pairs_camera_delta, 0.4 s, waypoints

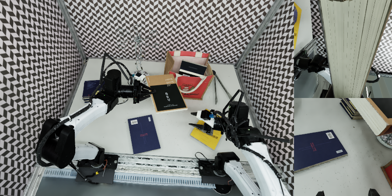R 208 97 726, -84 -10 53, 29 -92 27, 42. L 27 -25 724, 100 4 9, 9 -61 -79, 12. Camera 867, 0 -55 -83

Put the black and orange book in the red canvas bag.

R: position x=+10 y=-47 z=-59 rotation rx=+55.0 ry=+0.3 rz=-13.5 grip=+3 | L: position x=+30 y=-34 z=+7 rotation rx=+3.9 ry=+4.4 rz=-3.1 grip=-12
